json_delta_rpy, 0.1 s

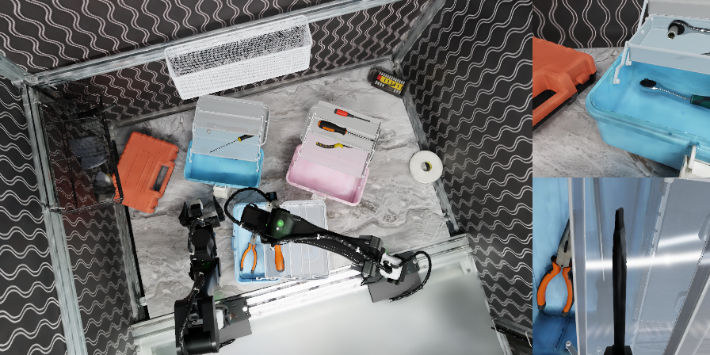R 216 54 164, -10 4 -99, -12 -99 -3, 4. L 381 271 91, 94 -2 -35, -3 -100 -3, 93. Camera 212 85 1246, 17 -4 -98, -26 -97 0

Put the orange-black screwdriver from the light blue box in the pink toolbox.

{"right": {"position": {"x": 4.1, "y": -2.2, "z": 5.9}, "rotation": {"roll": 1.3, "pitch": -0.6, "yaw": 0.9}, "grip": 0.00}}
